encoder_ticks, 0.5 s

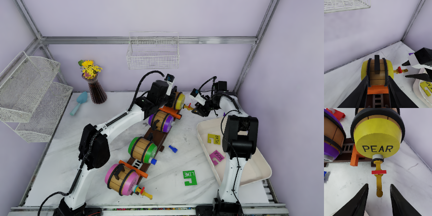R joints -5 121 99 -43 -37 -59, 500 -250 120, 39 57 -72, 86 -51 6, 43. L joints -41 132 123 -19 -10 -5, 515 -110 225, 77 -44 -46, -50 -87 0, 40. Camera -126 -55 884, 64 -1 -77, -2 -100 0
1986,3421,3175,1554,1624,1382,43,1581,3553,3451,1830,1932,1989,40

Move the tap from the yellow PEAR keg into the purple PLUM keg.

1977,3436,3155,1567,1602,1365,44,1581,3553,3447,1830,1932,1989,40
